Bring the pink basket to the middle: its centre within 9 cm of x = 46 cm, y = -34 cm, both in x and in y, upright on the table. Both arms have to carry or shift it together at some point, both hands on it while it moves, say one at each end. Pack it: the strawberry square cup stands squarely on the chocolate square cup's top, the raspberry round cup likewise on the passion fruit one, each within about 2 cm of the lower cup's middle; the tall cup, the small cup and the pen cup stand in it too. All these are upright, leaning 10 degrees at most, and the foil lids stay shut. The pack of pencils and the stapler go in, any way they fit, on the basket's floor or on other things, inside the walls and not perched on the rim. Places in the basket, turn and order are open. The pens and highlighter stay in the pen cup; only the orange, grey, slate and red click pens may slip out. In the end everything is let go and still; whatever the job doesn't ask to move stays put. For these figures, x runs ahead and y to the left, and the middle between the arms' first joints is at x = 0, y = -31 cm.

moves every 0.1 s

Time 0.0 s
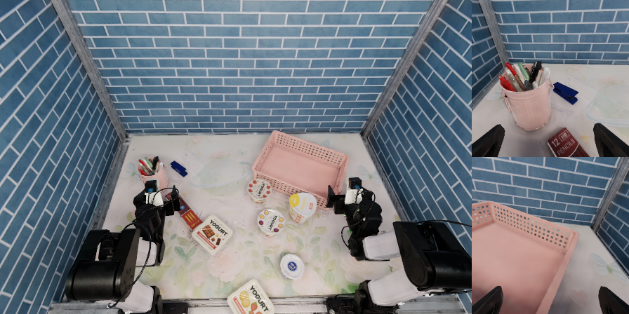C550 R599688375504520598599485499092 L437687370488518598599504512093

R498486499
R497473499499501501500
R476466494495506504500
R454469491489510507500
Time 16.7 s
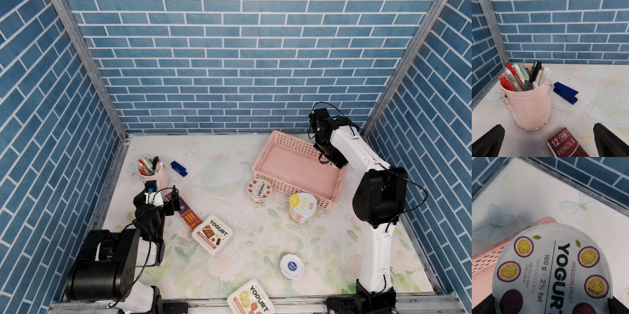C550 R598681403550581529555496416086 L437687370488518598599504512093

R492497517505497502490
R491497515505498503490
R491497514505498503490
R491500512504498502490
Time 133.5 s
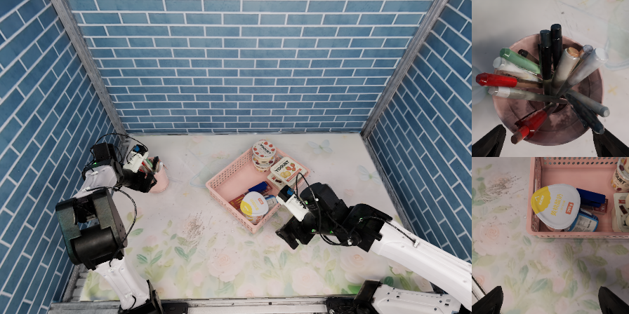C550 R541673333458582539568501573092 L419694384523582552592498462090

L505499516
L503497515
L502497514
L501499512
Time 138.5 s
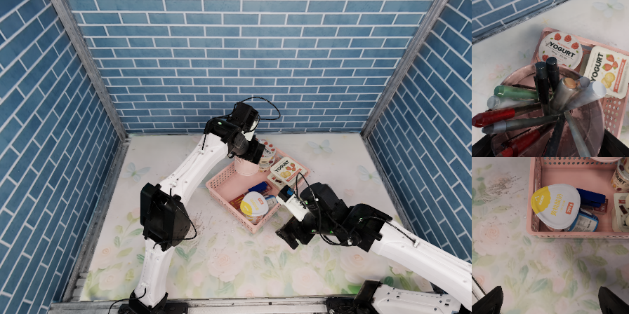C550 R541673333458582539568501573092 L512664392524584548590500456089

L496486505504496498490
L496486505504497498490
L497488504504498499490
L498490503503499499490
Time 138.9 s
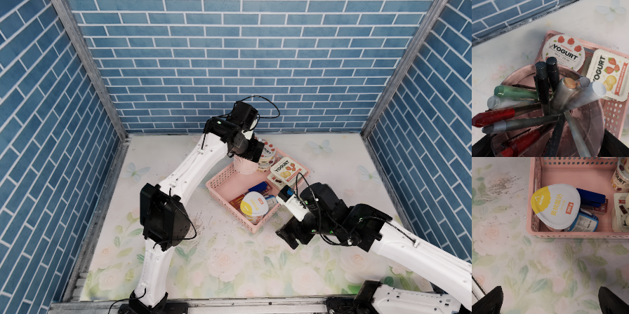C550 R541673333458582539568501573092 L511663393523583550591500458089

L499491502503499499490
L500491501503500498490
L500493501
L500493500
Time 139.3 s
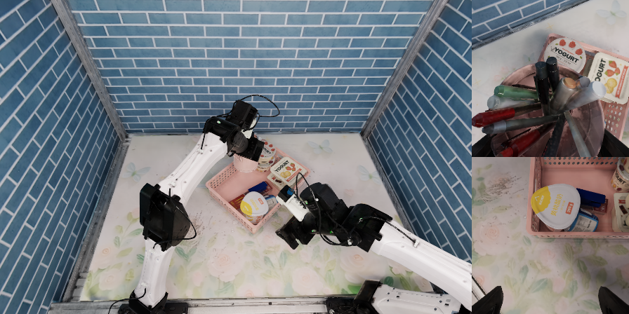C550 R541673333458582539568501573092 L511661393523582552591500459089

L500495499
L500497498
L500501498
L500504498
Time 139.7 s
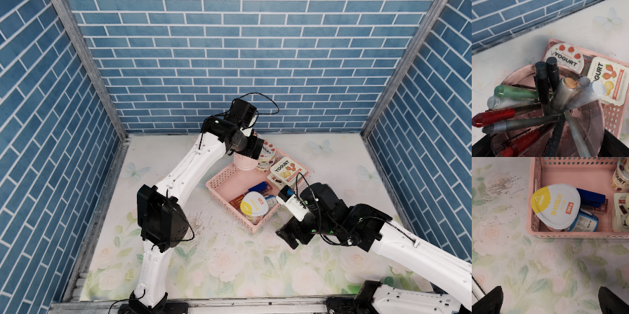C550 R541673333458582539568501573092 L511659393524581554591500459089

L500506498
L501504499
L501502499
hold
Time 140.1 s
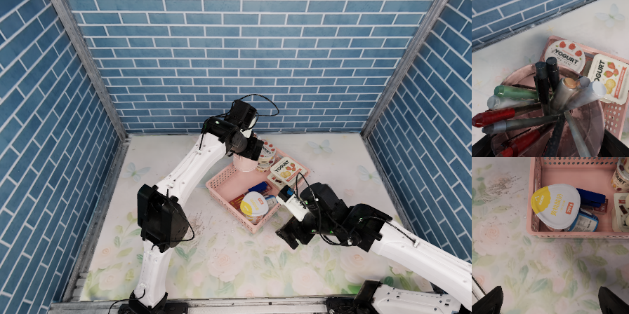C550 R541673333458582539568501573092 L510660393524582553591500459089

hold
L502507501
L503514503
L503527503
L502536503
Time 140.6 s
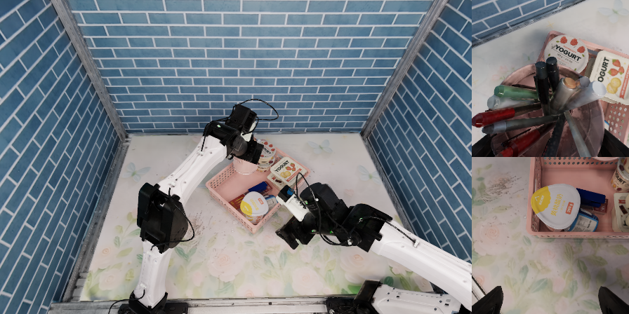C550 R541673333458582539568501573092 L510667393523583551591500459089

L502535503
L504533505
L505527508504500498490
L505523508505500497490
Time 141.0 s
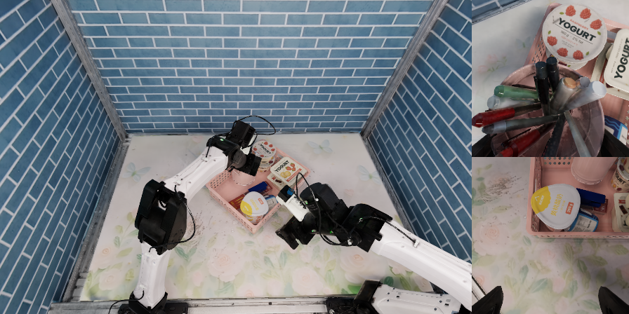C550 R541673333458582539568501573092 L510682392522584549591501459089

L505512507504500498490
L505510506504500498490
L504509506504500498490
L503514504
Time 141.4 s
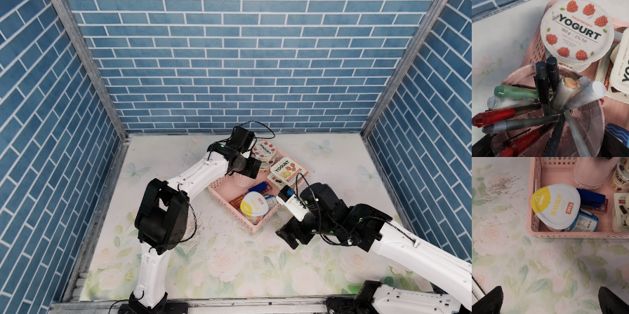C550 R541673333458582539568501573092 L511686393523583551591500459089

L502515501
L502511502
L503509503
L503509503
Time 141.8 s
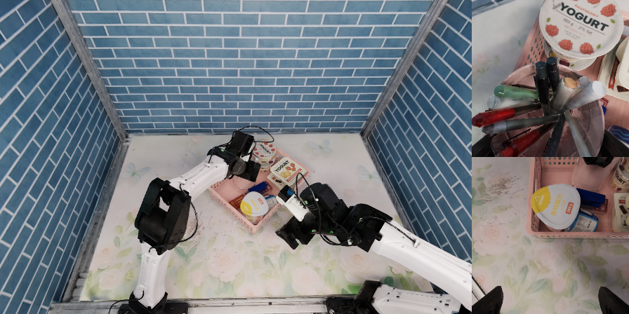C550 R541673333458582539568501573092 L511690393523582552591500459089

L502511502
L502513501
L501513500
L501511500
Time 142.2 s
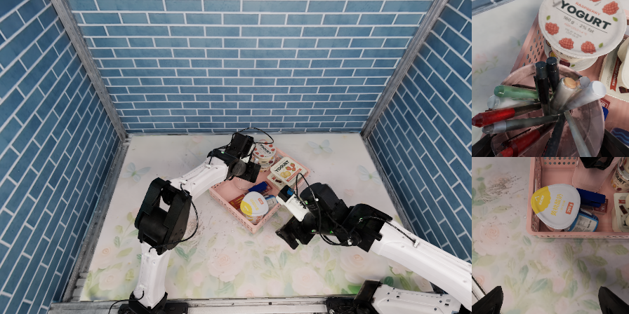C550 R541673333458582539568501573092 L511691394524581553591500459089

L501508501
L501508501
L501508500
L501508500
L501508500
L501508500
L500508500
L500508500
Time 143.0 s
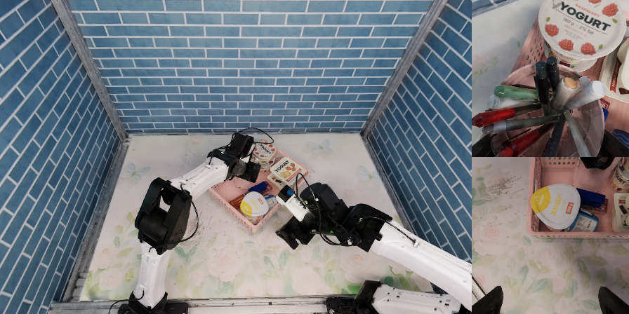C550 R541673333458582539568501573092 L511691394524581553591500459089

L500507500
L500506500
L500503500
hold
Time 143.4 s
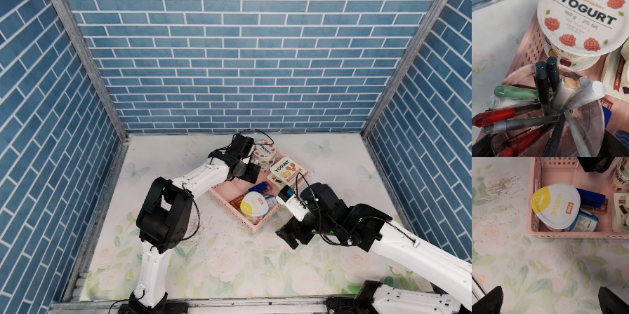C550 R541673333458582539568501573092 L511693394524582552591500459089

hold
hold
L499500500500500500514
hold
hold
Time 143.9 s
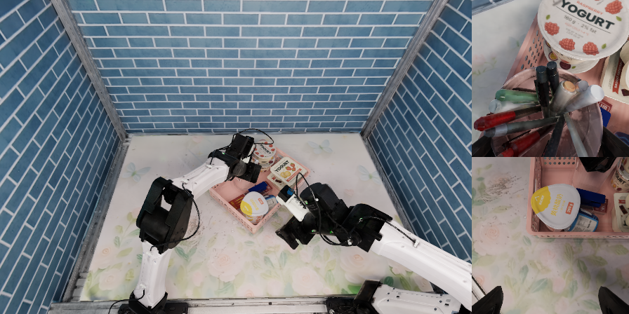C550 R541673333458582539568501573092 L511692394524581553591500459092

L499502498
L498503496
L498503496
L495499490
L492495484
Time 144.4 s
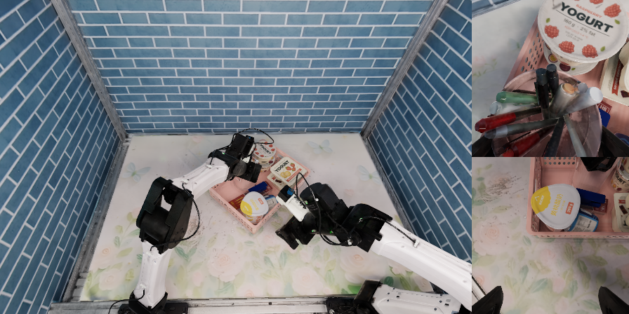C550 R541673333458582539568501573092 L511692395524581554591500459092

L492477484
L492457485
L480447477
L467446467502499499500
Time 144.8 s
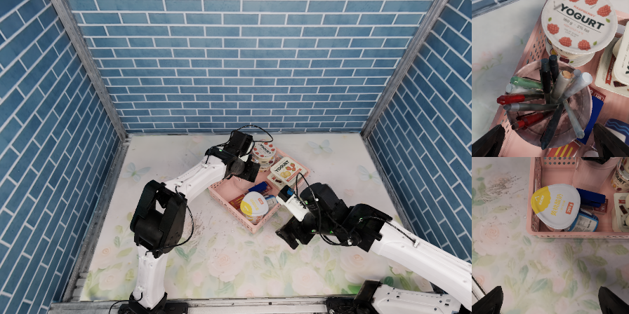C550 R541673333458582539568501573092 L509687391523582552591500459092

L451458450502498499500
L440474443
L437486442499498500500
L440489444500499500500
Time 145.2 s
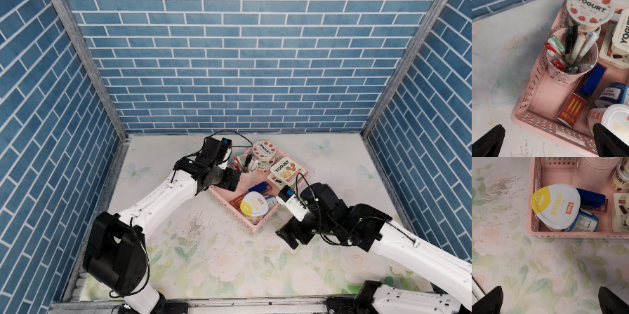C550 R541673333458582539568501573092 L492675375522580556593501462092

L444488445500499499500
L447488446
L457490454499501499500
L466496459
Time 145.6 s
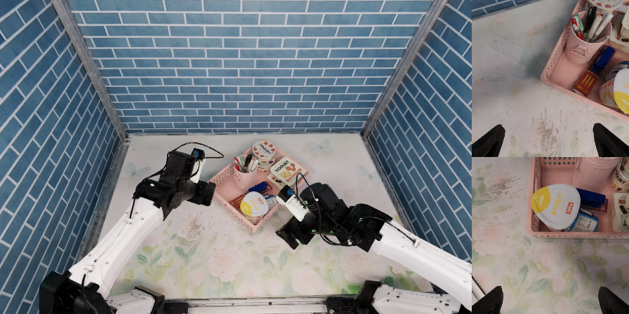C550 R541673333458582539568501573092 L474668360520577560594502466092

L483504472497503500500
L493509482495503500500
L500509489496503500500
L501507492496503499500
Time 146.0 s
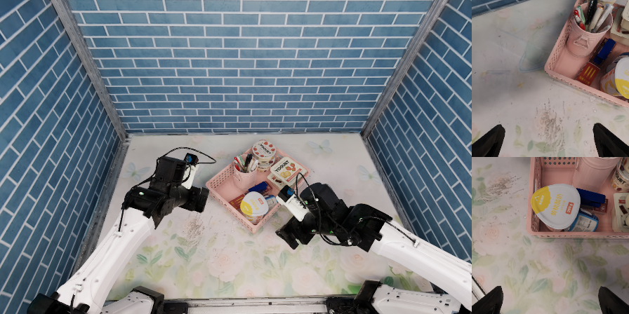C550 R541673333458582539568501573092 L469667354520577560594502465092

L501507493497502499500
L500507494497502499500
L500505495497501499500
L500501496
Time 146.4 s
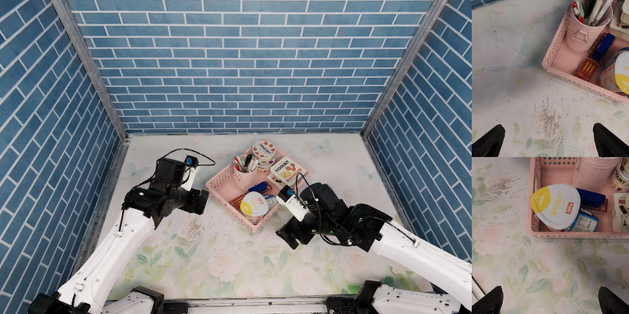C550 R541673333458582539568501573092 L469669353521579557593501464092

L501499498
hold
L500498500
L500498501
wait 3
R492505511499497498500
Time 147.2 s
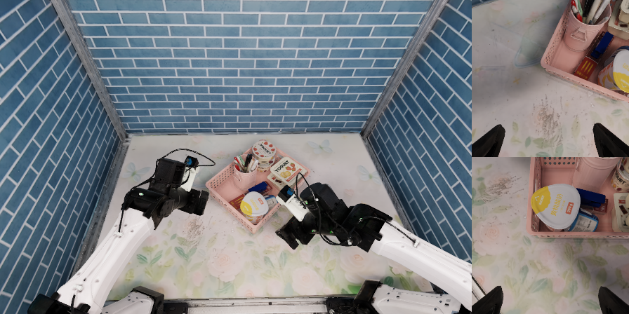C550 R540673333458582539568500573092 L470669352522579557593500464092

R484510522498493497500
R472517540497488495490
R462516552497484496490
R460510550499483498490
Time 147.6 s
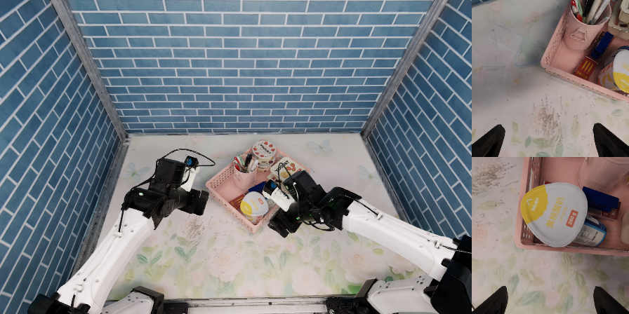C550 R533682343463588530562500579082 L470669352522579557593500464092

R463506542500483500500
R477500524501487501500
R487496512501492502500
R495495504500495502500
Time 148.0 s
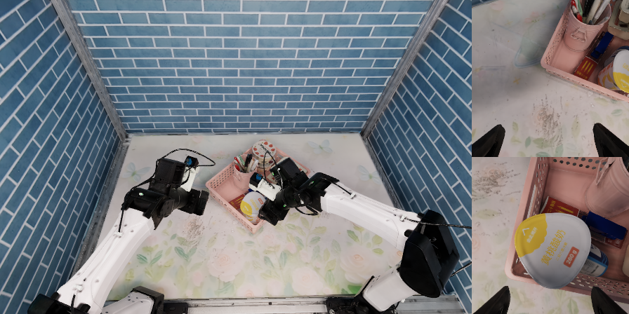C550 R527684351460588525553499585078 L469669352522579557593500464092

R496495503500497502500
R497496504
R497496504
R498497503
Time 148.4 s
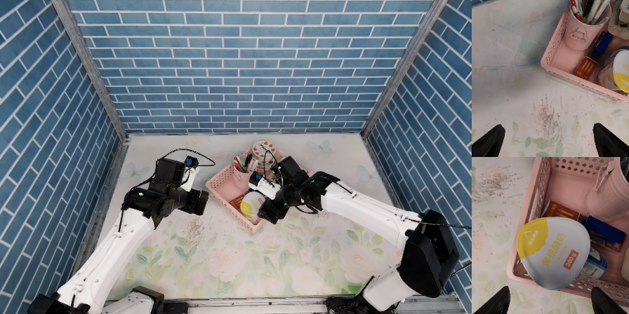C550 R526682351459587525551499586078 L469669352522579557593500464092

hold
R500502500
R500503500
hold
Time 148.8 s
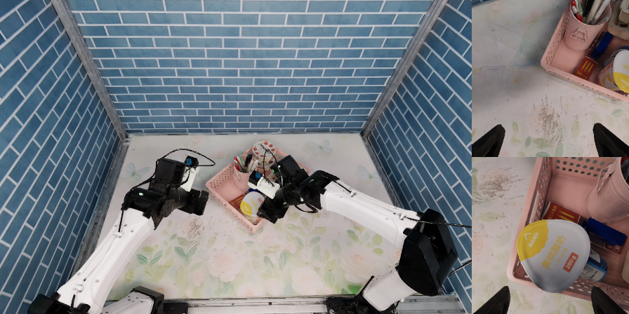C550 R525683352458587524551500586078 L469669352522579557593500464092

hold
hold
hold
R499512501500500500512
R498524503500500500512
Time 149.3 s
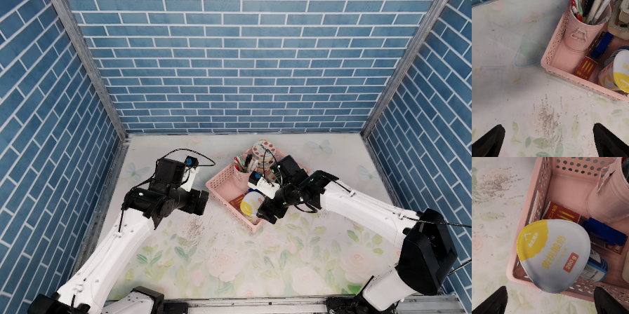C550 R525683352458587525551500586086 L469669352522579557593500464092

R498525503500500500507
R498529502
R497526504
R497524504
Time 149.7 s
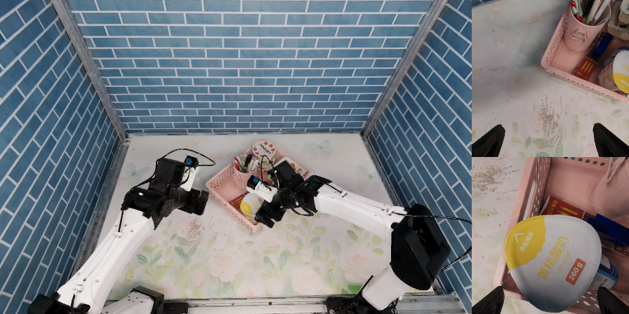C550 R525691353459588524551500586090 L469669352522579557593500464092

R498522503
R495514504
R493507505
R492504506
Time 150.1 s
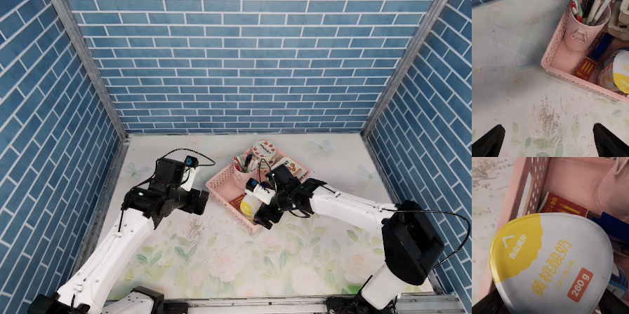C550 R524695353459588523551501586090 L470669352522579557593500464092

R490500506
R488497507
R488496507
R491498505
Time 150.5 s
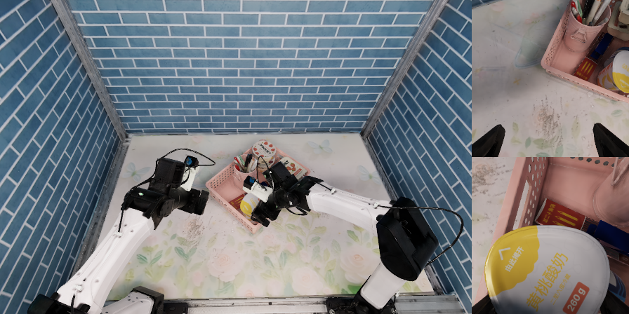C550 R522695356459588524551500586090 L470669352522579557593500464092

R494500502
R496500500
R497500500
R497500500
R497500500
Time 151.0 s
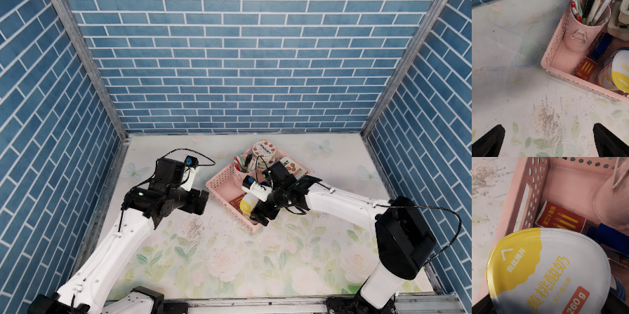C550 R521695356458588524550501586090 L470669352522579557593500464092

R497500500
R498500501
R499500502
R500501502
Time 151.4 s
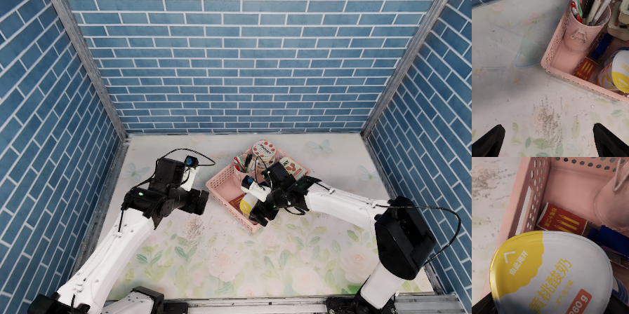C550 R520695356458587524551501586090 L470669352522579557593500464092

hold
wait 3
R499500501
R498500501
R498500501
